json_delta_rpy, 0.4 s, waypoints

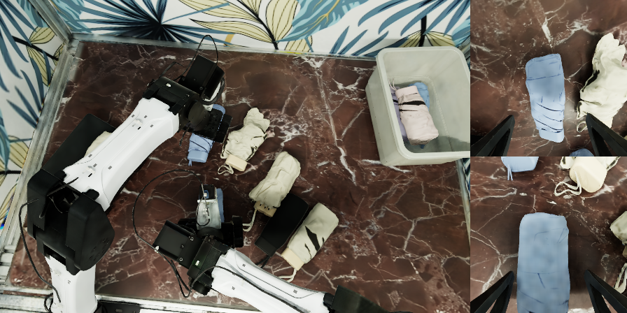R 233 61 27, 51 2 -86, 12 -99 5, 93. L 459 106 82, 28 -7 -96, -26 -97 0, 93. Camera 149 4 764, 32 3 -95, 9 -100 0

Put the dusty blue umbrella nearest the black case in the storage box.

{"right": {"position": {"x": 5.6, "y": 5.6, "z": -12.3}, "rotation": {"roll": 2.2, "pitch": -0.6, "yaw": -0.5}, "grip": 0.92}, "left": {"position": {"x": -0.1, "y": -0.1, "z": 0.0}, "grip": 1.00}}
